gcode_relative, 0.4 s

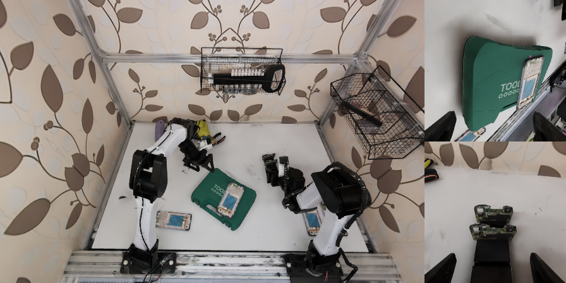R 400 -232 45, 91 15 -38, 17 -99 0, 82. L 345 106 123, -26 -49 -83, -37 -75 56, 85. Camera -135 62 899, 63 1 -77, 1 -100 -1

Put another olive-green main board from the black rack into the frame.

T1 G91 G1 X16.4 Y3.8 Z-8.0 A0.0 B0.0 C0.0 S81.5
T2 G91 G1 X0.0 Y0.0 Z0.0 A0.0 B0.0 C0.0 S84.1
